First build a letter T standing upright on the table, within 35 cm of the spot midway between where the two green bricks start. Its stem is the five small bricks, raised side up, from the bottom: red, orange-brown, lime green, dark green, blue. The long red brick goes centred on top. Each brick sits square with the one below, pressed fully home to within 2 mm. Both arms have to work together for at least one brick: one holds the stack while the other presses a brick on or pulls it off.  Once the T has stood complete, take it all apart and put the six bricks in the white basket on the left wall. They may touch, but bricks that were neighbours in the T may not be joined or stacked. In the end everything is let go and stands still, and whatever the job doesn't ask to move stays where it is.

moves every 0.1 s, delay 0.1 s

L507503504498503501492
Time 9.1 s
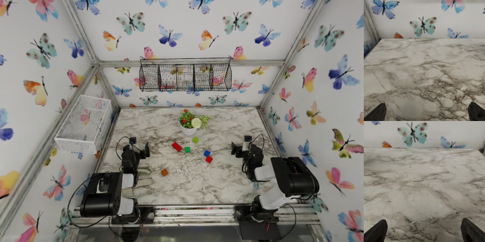C551 R588706373495534594600499506092 L436698365498528596600499502091

L514505508495506501492
L532511518489513504495
L547515525484519506500
L564522525478526508500
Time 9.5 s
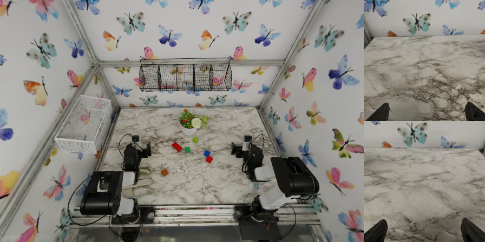C551 R588706373495534594600499506092 L442699369504533594600500495084

L571530519473529509500
L576534507471532511500
L577535496469533512500
L573533484470532512500
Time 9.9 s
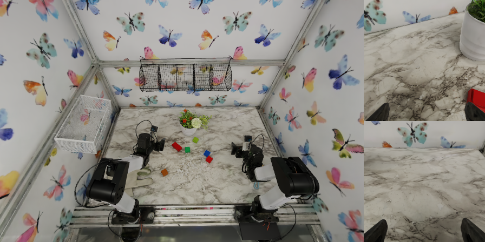C551 R588706373495534594600499506092 L465702378527552581594504465084

L568530477471531512500
L549526475476524510500
L534522476480519509500
L515517480486511506500
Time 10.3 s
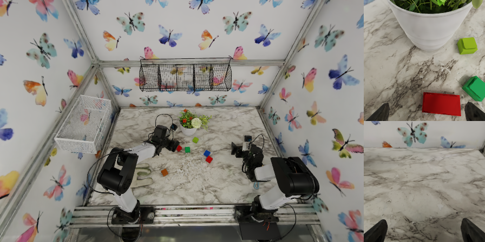C551 R588706373495534594600499506092 L487707376542570557579503439084

L505512487491506504500
L501508491494503502500
L502505495496503501500
L502503497497502500500
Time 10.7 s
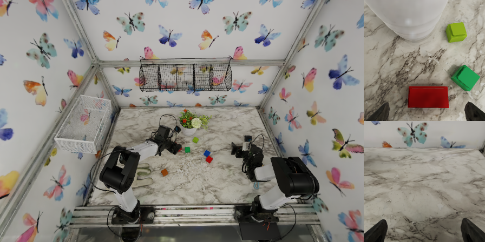C551 R588706373495534594600499506092 L489710372542577549575500434084

L503502499
L503501500
L502501500
hold
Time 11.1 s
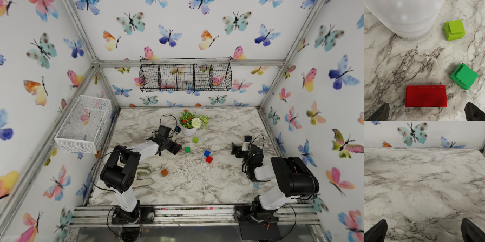C551 R588706373495534594600499506092 L489710372542578547575499433084

hold
hold
hold
L502507503
L504514505501500500500
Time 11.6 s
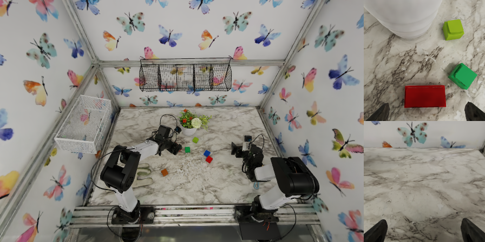C551 R588706373495534594600499506092 L489711372543578546574499433084

L505524507
L505529508
L504525506503500500500
L502520503
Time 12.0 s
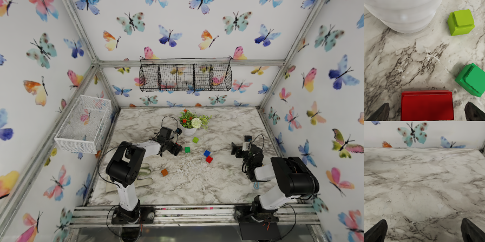C551 R588706373495534594600499506092 L490719373542579545574498433084

L500510502503500499500
L499504502503500499500
L499502500
L499503498
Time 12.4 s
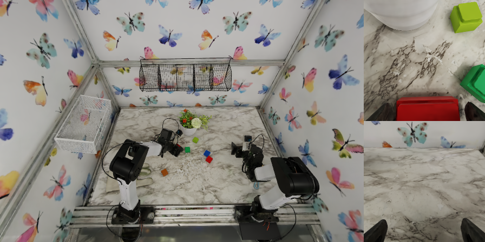C551 R588706373495534594600499506092 L491722374543578546574499432084

L499504497
L498504497
L498503497
L499502498
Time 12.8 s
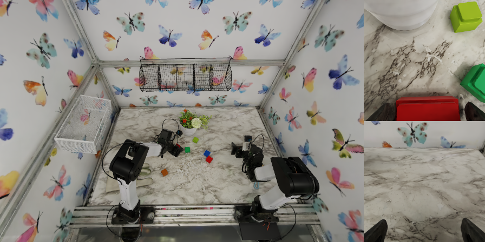C551 R588706373495534594600499506092 L491722374543578546574499432084

hold
hold
hold
hold
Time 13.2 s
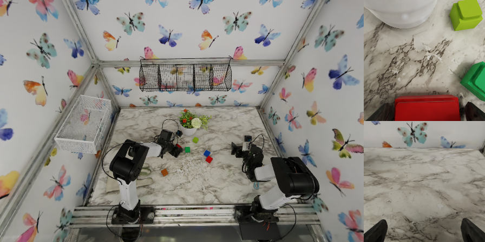C551 R588706373495534594600499506092 L491723374543577546574499432084

L500499500500499500460
L500499500500499500460
L500499500500499500460
L499499501500499501460
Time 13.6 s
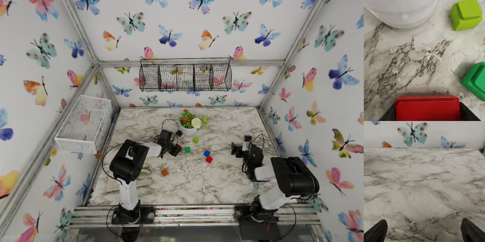C551 R588706373495534594600499506092 L491723374543577546574499432063

L499499501500499501460
L499500501500499501460
L499494501
L499489500
L501478497500503500490
L503467495500506500490
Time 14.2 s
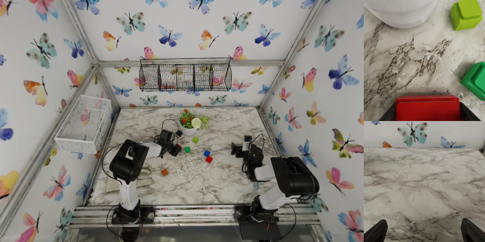C551 R588706373495534594600499506092 L491722373543578546574499432063

L512465487501518500490
L520468480502530498490
L526480468501541498490
L528490459500548499490
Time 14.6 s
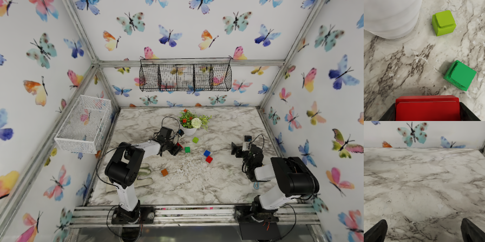C551 R588706373495534594600499506092 L493715370549578539562500422063

L531493454500553499490
L532494453500555498490
L532499450498556498490
L528503447496555498490
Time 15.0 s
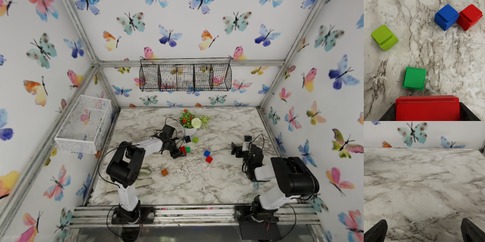C551 R588706373495534594600499506092 L501713360560578514519502402063

L522509451496548498490
L516514456496541498490
L508519467495528498490
L504521477496517497490
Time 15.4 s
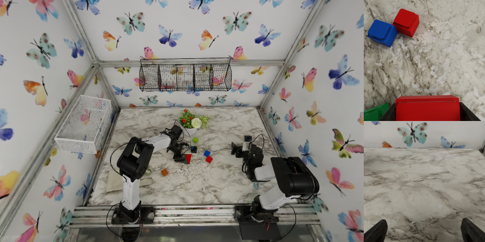C551 R588706373495534594600499506092 L508718350559580486475502403063

L502514486496509497490
L503507490497506496490
L502503492496504497521
L502502492496503497521
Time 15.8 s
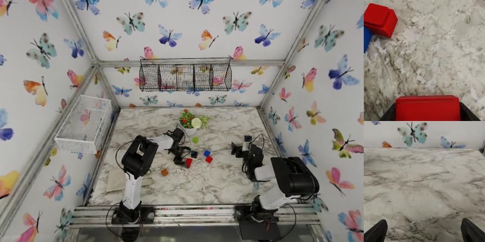C551 R588706373495534594600499506092 L509722347557580480465502406064

L501502492495502498519
L501501492495502498500
L501501492495501498500
L501501492495501498500
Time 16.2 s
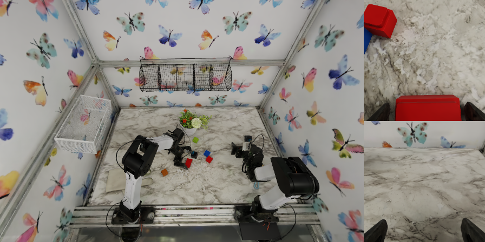C551 R588706373495534594600499506092 L509723347558579480464502407083

L501500494496501498500
L501500495497501498500
L500500496
L500500497
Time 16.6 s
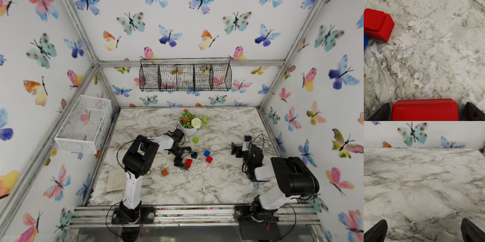C551 R588706373495534594600499506092 L510723346559577477463501407083

L499500498
hold
hold
hold
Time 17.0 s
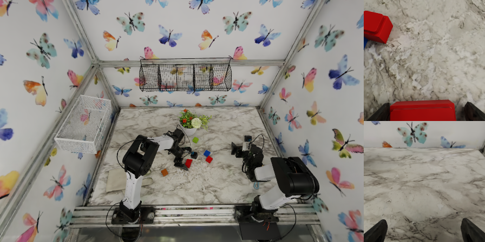C551 R588706373495534594600499506092 L510723345559577476463500407083

hold
R490502499497496499491 L497494501
R479504499494492497491 L495487502
R455506496487482494495 L486475510501495500500
R433504494483473491500 L478462520503489498500
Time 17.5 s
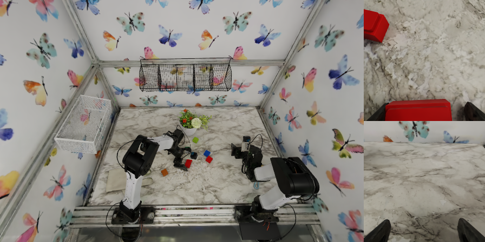C551 R585708372492539592600498509083 L509723344558577474463497407083

R418502488479466488500 L464459538507474494500
R413508479474463485500 L453461550510461491500
R413514468470462482500 L440470553510449487470
R416515461470462480500 L435474557512443484470
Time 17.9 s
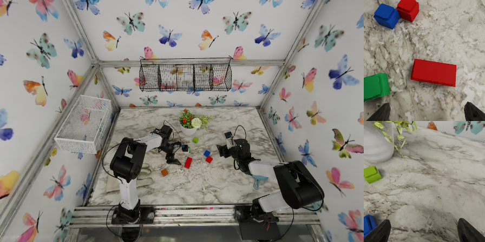C551 R554705371465557574587492548083 L492715353566575498496500400069

R420516454470462479500 L431469554515440480483
R424520450470462477500 L429459553519440477500
R431519445472464477500 L427448544522442474500
R436515443475465478500 L426441536525444473500
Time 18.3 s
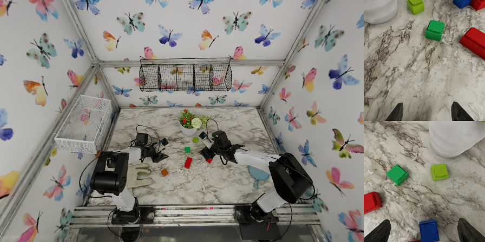C551 R528706363454576546563492577083 L471714359566565538549501413053

R456512449480473482500 L440444527523455477500
R472510458484479485500 L453447523522466482500
R493509471488488489500 L471456523518479489500
R501505482492493493500 L482465519515487495500
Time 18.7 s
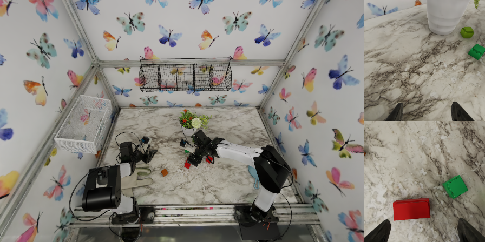C551 R510709350458589520538497592083 L454706362554546571581495441053

R504503489495497496500 L489472516512492499500
R502500493496498498500 L491478512510493500500
R500499495497498499500 L491481510509494501500
R499498496498498500500 L492482510508494502500
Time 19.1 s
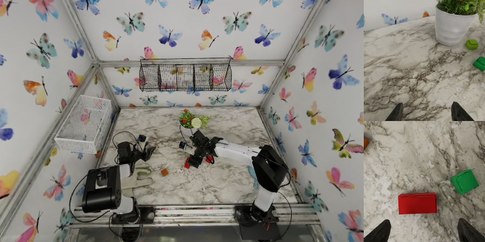C551 R511710348462591515536499593083 L453702364552540575584494445053

R498498497 L493484509507495502500
R498499498 L494488507505497502500
L497494504503498501500
L498498502
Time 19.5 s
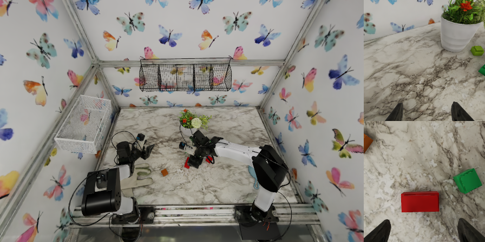C551 R511710347462591514535501594083 L451699366548536580586499449053

L499499502
hold
hold
hold
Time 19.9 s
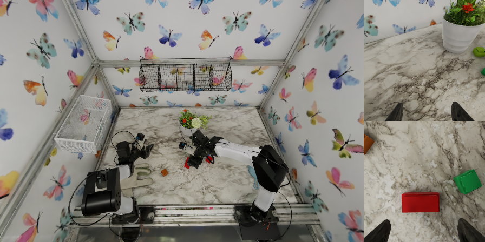C551 R511709347462591513535501594083 L451698366547535581586500449053

R494509500
R489516500500499499500
R486528501
R486534504
R490529506502501502500
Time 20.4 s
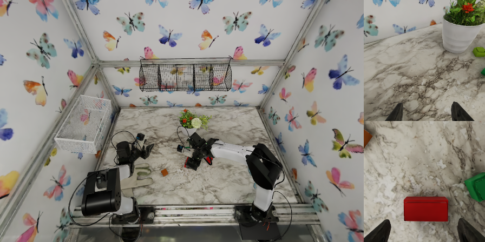C551 R508716346464593510533502595083 L451698366547535581586500449053

R495524506503502502500
R499515504502502502500
R500508503502502501500
R501504502
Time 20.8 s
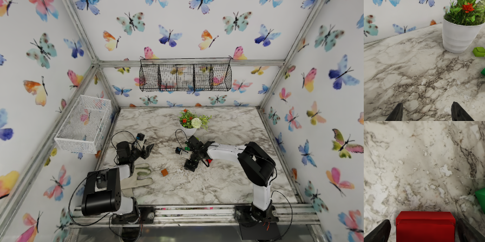C551 R506722347462592511532502595083 L451698366547535581586500449053

R502504501
R503505500
R503505500
R504505500
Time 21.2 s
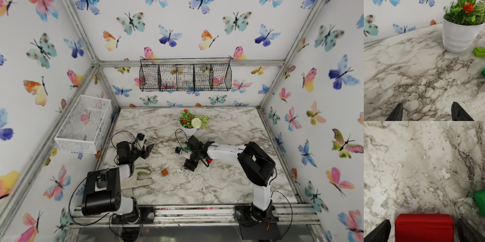C551 R506722347461592512532501595083 L451698366547535581586500449053

R503503500
R502501501
hold
hold
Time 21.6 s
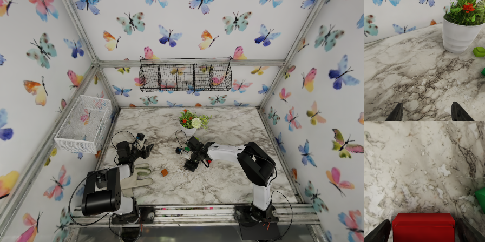C551 R507723347462592513533501594083 L451698366547535581586500449053

hold
R501500499500500500460
R500499499500500500460
R500499500500500500460
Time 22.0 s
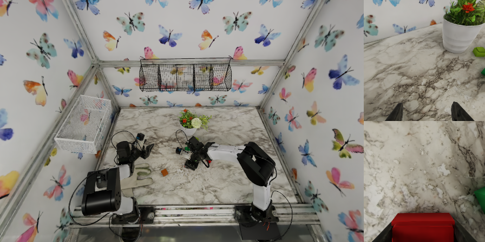C551 R507723347462592513534501594063 L451698366547535581586500449053

R500499500500500500460
R500499500500500500460
R500499500500500500460
R501492500
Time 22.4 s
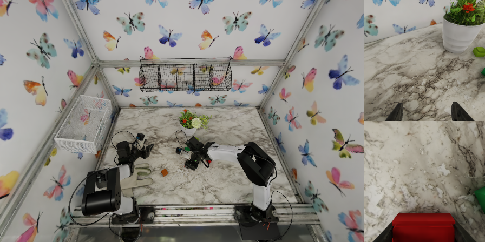C551 R507723347462592513534501594063 L451698366547535581586500449053

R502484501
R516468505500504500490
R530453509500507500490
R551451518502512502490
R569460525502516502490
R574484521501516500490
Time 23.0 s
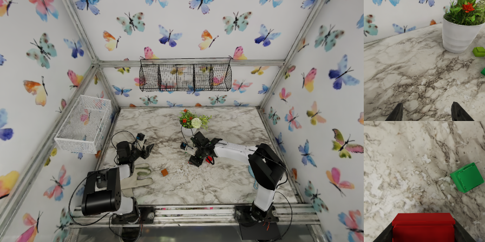C551 R516713351463591517542500591063 L451698366548536580586499449053

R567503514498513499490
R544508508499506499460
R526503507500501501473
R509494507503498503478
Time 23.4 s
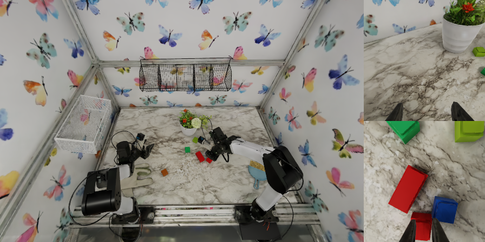C551 R538715356469593521557501582014 L451698366548536580586499449053

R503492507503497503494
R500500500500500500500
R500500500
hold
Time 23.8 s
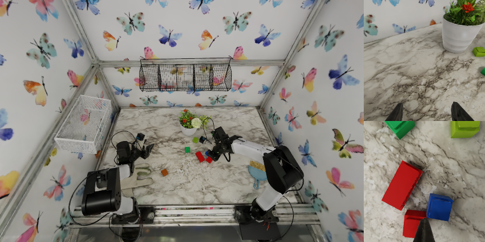C551 R539715357469593521556500583000 L451698366548536580586499449053

hold
R501494501500499500500
R500488501
R496482502500490498540
R492475504500481498540
R484478505500467497540
R481489500497456496540
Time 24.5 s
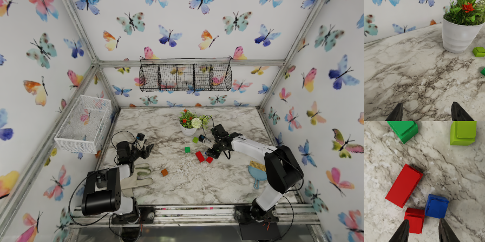C551 R538710359469593520549498587042 L451698366548536580586499449053

R481500493495449496533
R481503488494445498514
R481500485494444501500
R481497485495445504500
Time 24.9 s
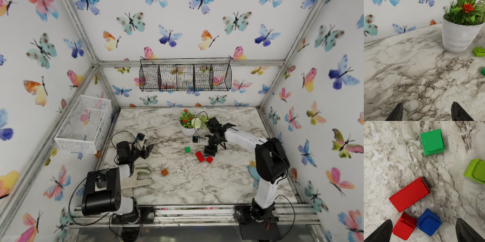C551 R531710362467595501500499600079 L451698366548536580586499449053

R485497484495454505500
R489497482495463505500
R494497482495476504500
R497497485495485503500
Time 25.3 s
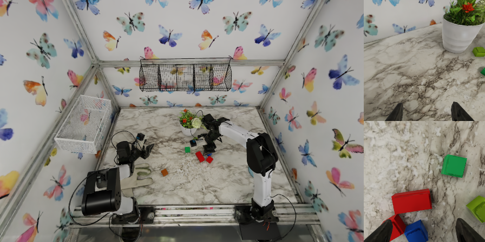C551 R527710361467594489463498593079 L451698366548536580586499449053

R497496488495492502500
R497497491495495502500
R496497492495496502500
R497498492495497502500
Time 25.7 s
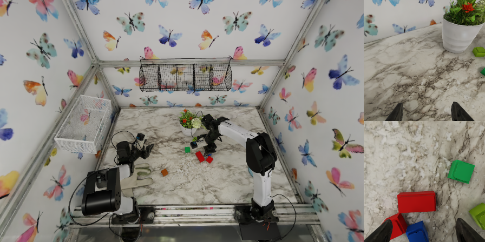C551 R527709360467593486459499591079 L451698366548536580586499449053

R498498493496498501500
R499498495
R499498497
hold
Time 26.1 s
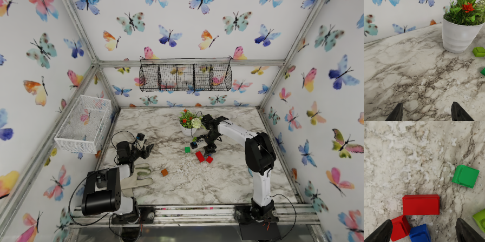C551 R527709358466592482457501590079 L451698366548536580586499449053

hold
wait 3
R497510499500500501500
R495519496500501502500
R494532494499501503500
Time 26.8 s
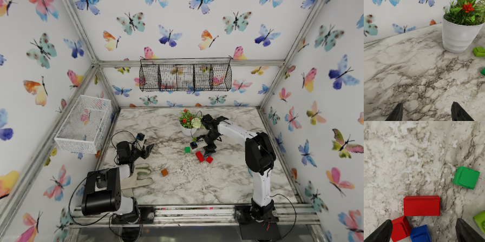C551 R526709358465592482456502590079 L451698366548536580586499449053

R494542493499501503500
R494537499
R495529503502501502500
R496515505503501502500
